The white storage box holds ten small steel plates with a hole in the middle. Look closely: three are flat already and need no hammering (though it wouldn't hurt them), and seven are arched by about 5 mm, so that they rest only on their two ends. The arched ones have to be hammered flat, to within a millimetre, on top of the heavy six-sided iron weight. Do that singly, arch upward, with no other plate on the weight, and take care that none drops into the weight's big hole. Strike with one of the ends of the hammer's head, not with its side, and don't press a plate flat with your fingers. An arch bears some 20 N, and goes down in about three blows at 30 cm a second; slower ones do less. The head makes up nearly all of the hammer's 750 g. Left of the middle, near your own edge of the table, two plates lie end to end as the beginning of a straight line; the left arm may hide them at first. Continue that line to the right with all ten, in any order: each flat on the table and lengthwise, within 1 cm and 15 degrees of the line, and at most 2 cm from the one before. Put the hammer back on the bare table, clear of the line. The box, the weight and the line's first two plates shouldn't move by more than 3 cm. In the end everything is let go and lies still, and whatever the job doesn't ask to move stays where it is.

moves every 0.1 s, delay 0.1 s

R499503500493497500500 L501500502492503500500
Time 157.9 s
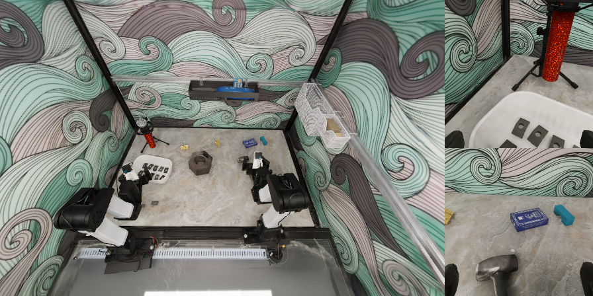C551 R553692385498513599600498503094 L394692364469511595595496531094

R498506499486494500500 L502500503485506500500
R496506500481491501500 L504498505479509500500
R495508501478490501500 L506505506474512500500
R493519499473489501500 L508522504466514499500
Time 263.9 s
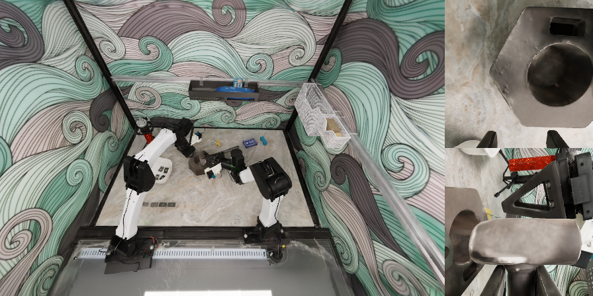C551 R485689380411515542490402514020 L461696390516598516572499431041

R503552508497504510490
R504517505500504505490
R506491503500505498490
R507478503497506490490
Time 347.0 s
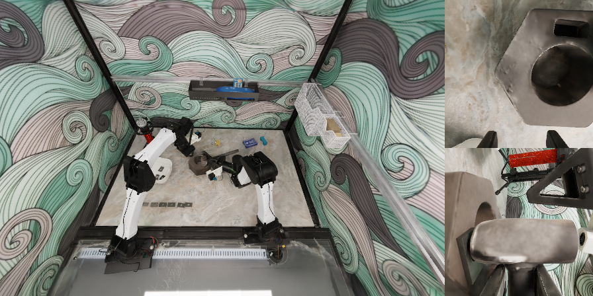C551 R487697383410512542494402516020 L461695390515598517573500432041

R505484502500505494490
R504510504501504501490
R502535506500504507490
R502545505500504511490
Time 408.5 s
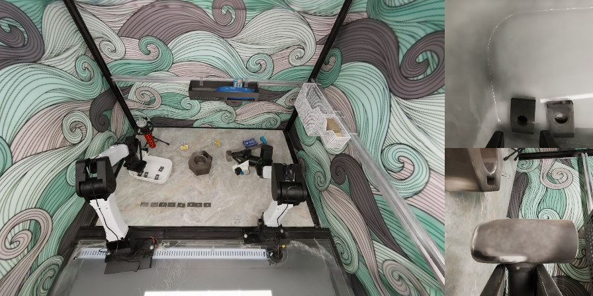C551 R522687385413520546486402516020 L386717374487599509596515477030

L500498502
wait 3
L500505499
L500509498
L499513497
L499515496499501500500
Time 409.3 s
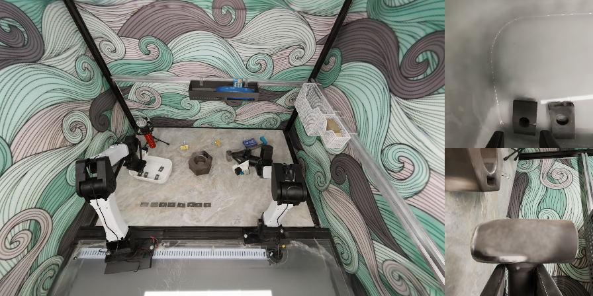C551 R522687385413520546486402516020 L386718375486599510596515477030

L500515495
L501514495
L501514495
L501515495
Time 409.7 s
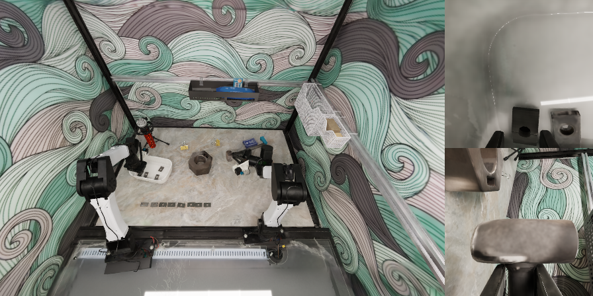C551 R522687385413520546486402516020 L385720374487599510596515477030

L501513495
L501510496
L501507496
L501506495
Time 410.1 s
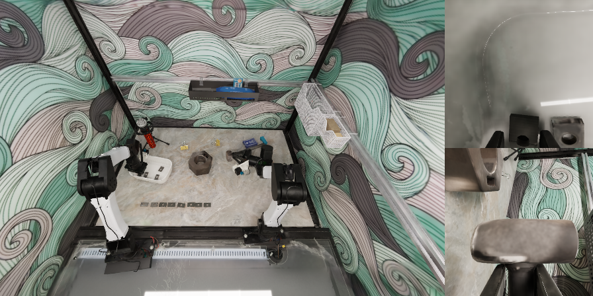C551 R522687385413520546486402516020 L385722375487599510596515477030

L501506495
L501506495
L501505495
L501504496
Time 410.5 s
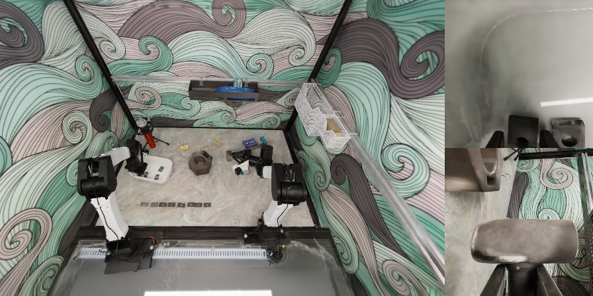C551 R522687385413520546486402516020 L385723374487599510596515477030

L500502498
hold
hold
hold
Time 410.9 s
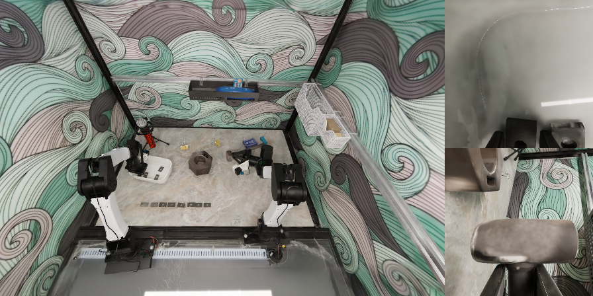C551 R522687385413520546486402516020 L385724374487599510596515477030

L500500499500500500483
L500500499500500500483
L500500499500500500490
L500500499500500500491
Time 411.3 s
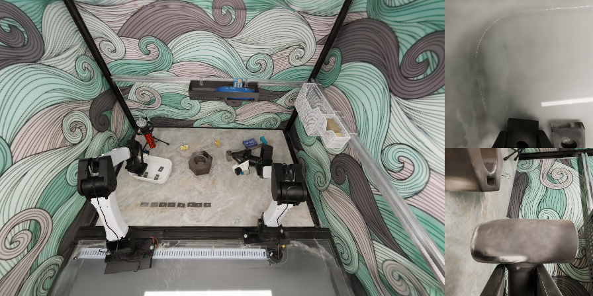C551 R522687385413520546486402516020 L385724374487599510596515476022

L500500499500500500491
hold
L500480499
L500459499
L500439499500502499490
L499421504504503500490
L507421506507506500490
L517430503507507499490
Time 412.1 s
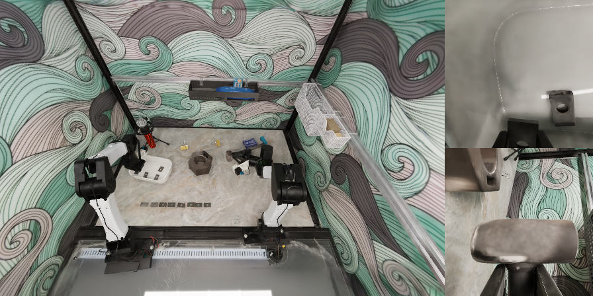C551 R522687385413520546486402516020 L385709374486599509595516474022

L531454500504508498490
L543472501504508498490
L551481504504508497490
L551482506506507497490
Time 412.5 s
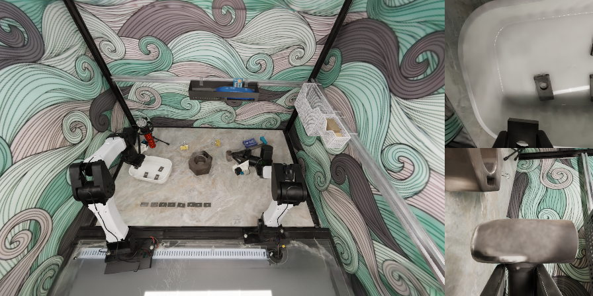C551 R522687385413520546486402516020 L394701374487599511593516466022

L548483506507505497490
L547483506508504497490
L547483507508503497490
L548482508509503496490
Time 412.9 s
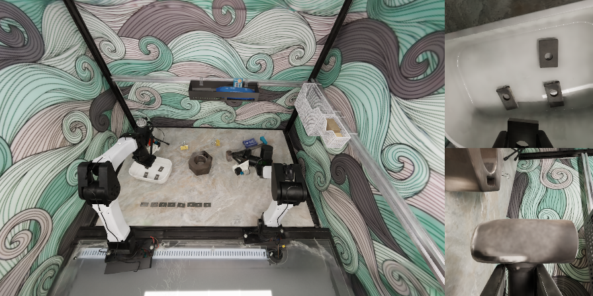C551 R522687385413520546486402516020 L408701374489599512590515458022

L548482509509503496490
L548482510509503496490
L548483510509503496490
L548483511509503496490
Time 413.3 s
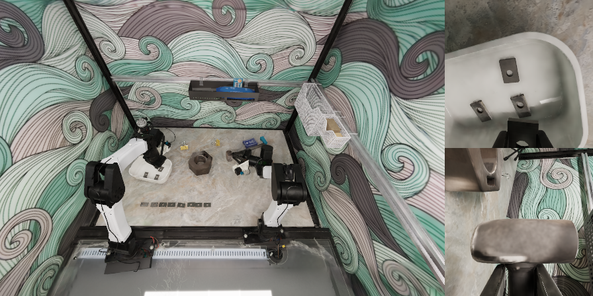C551 R522687385413520546486402516020 L422701374491599515587515453022

L549482514510503496490
L549483515510503496490
L549486515509503496490
L549490514507502496490
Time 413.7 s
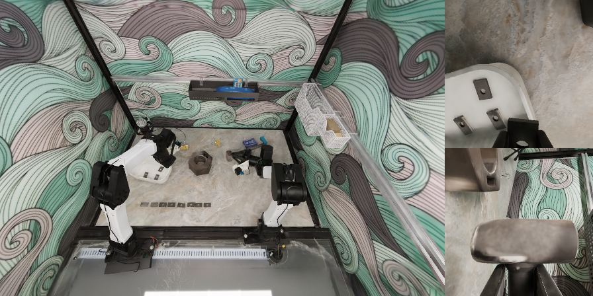C551 R522687385413520546486402516020 L436699375495598520584515448022

L549491514507502496490
L549490513507503497490
L549489512507503497490
L549488512507503497490
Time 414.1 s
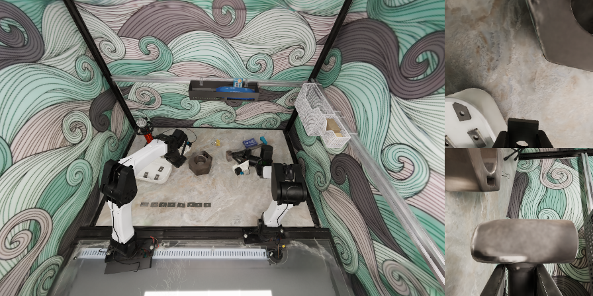C551 R522687385413520546486402516020 L450700377497597523581515443022

L548489511507503497490
L547490509506503497490
L547490508506503497490
L547490508505503497490
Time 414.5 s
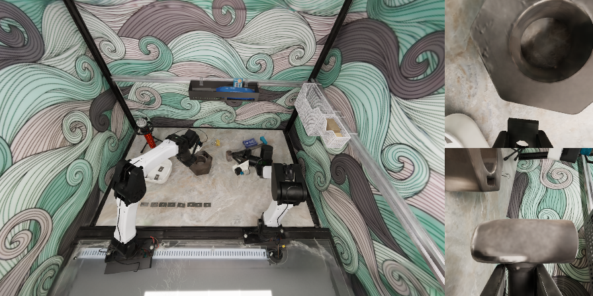C551 R522687385413520546486402516020 L464700379501596526577516439022

L547490508505503498490
L545490507505503498490
L533491504504501498490
L527495502503501499490
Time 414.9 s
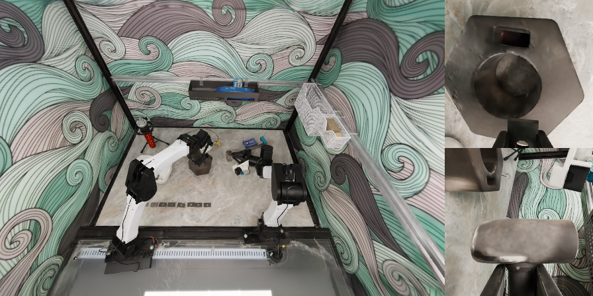C551 R522687385413520546486402516020 L478700380503596529574517435022

L523497503
L524498505502500500490
L521498503
L515499501500500500490
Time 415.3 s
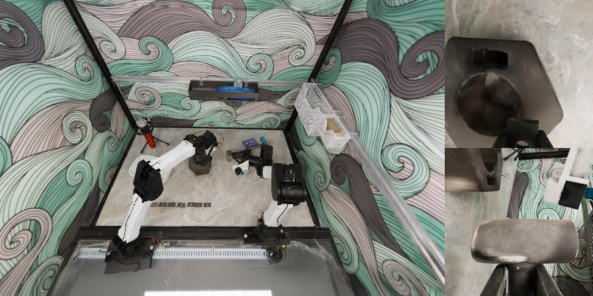C551 R522687385413520546486402516020 L483702381503596528573518434022

L509500500
L507498502
L507499502500499500490
L507500502
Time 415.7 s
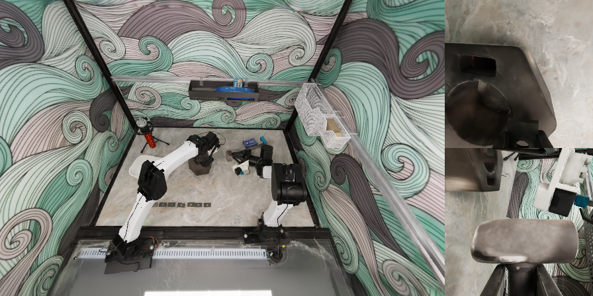C551 R522687385413520546486402516020 L483704381501596526572517433022

L507501502500499500490
L506502500
L507499501
L507495502
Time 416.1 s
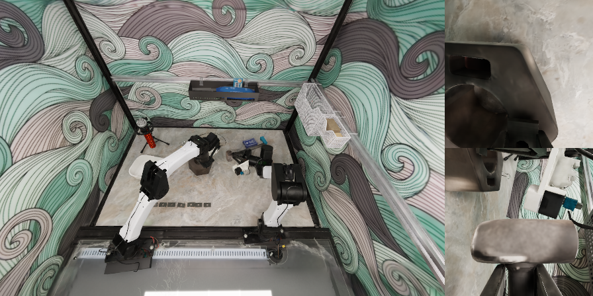C551 R522687385413520546486402516020 L483706381500597524572517433022

L507495502
L507495502
L507495502
L507495502
L507495502
L507495502
L505496503
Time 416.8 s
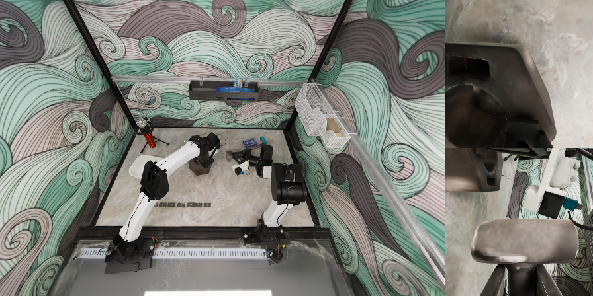C551 R522687385413520546486402516020 L484705381500597525573517433022

L503497502
L500499502
hold
hold
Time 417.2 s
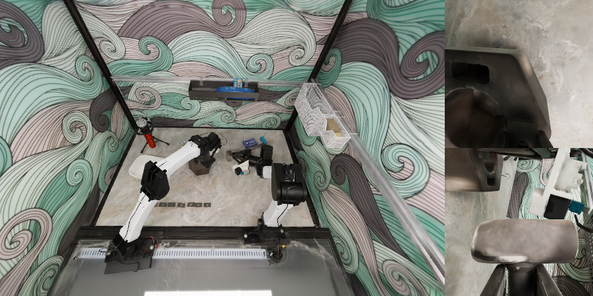C551 R522687385413520546486402516020 L485705381501596526573517434022

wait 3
L500502500
L500504500
L500504500499500501521
L499504499499500501521
L498504498498500501515
L497503497
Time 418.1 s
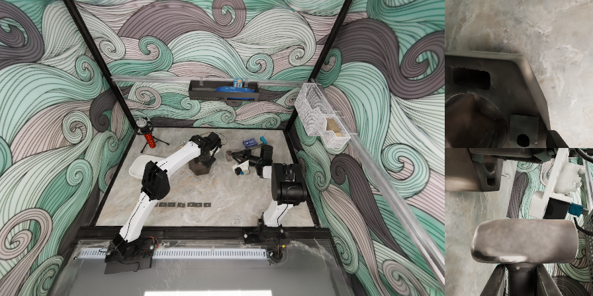C551 R522687385413520546486402516020 L486705382501596527573518434041

L497503497
L497503497
L497488497
L498472498497501499500
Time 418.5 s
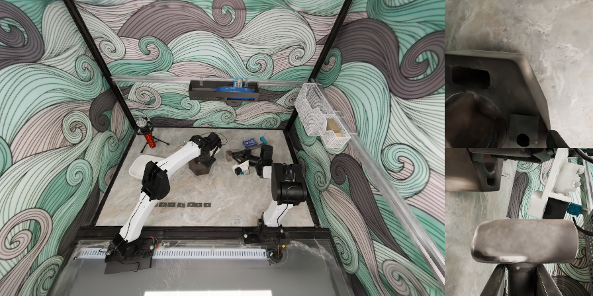C551 R522687385413520546486402516020 L485705381501597526573517434041

L498464498497501498500
R486501499 L485472499495501496500
R472501498 L470487497492502497500
R462502498 L458501500490502498500
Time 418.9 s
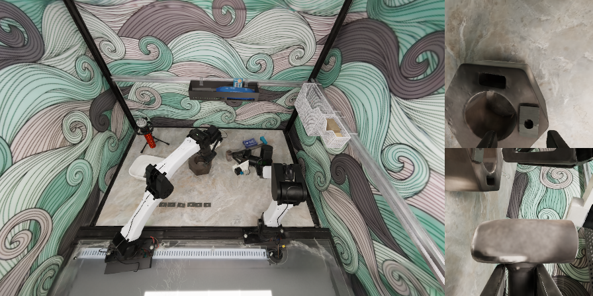C551 R520687385413520546486402516020 L485697384504596526574515434041

R457503497 L456493508493503495500
R460504501499503501490 L462482512498504491500
R464505506500506501490 L469477514501505489500
R465506508500507501490 L470480512501506489500
